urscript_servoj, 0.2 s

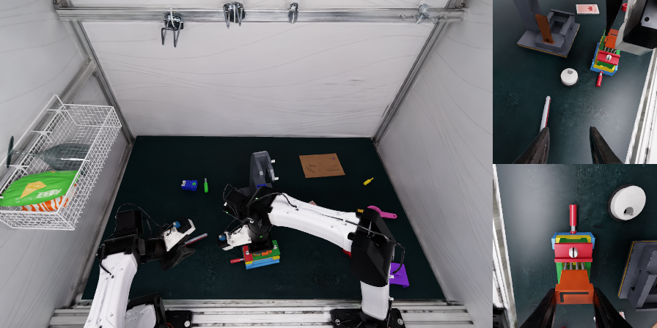R joints 58 112 95 -72 0 -43, 196 15 106, 1 1 -100, 98 19 1, 38. L joints 13 51 32 -52 48 67, 190 222 123, 37 -67 -65, -88 -48 -1, 46. Camera -121 56 877, 64 -1 -77, -1 -100 1
servoj([1.0184, 1.9605, 1.6519, -1.2483, 0.0019, -0.7448]) # right
rq_move(152) # right
servoj([0.2241, 0.8939, 0.5578, -0.9102, 0.8301, 1.1626]) # left
rq_move(131) # left

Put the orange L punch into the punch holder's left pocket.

servoj([1.0199, 1.9659, 1.6487, -1.2475, 0.0020, -0.7445]) # right
rq_move(160) # right
rq_move(129) # left
